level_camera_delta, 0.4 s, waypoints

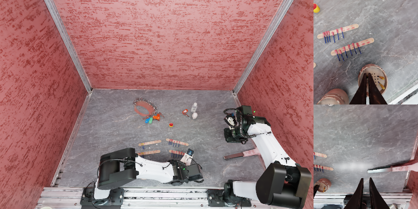R 394 746 377, 0 98 21, 100 0 -1, 13. L 151 840 258, 28 83 48, 86 1 -51, 4. Camera 882, 1 77 63, 100 -1 0

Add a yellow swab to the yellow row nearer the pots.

R500500500500500500501 L507466508512498492496
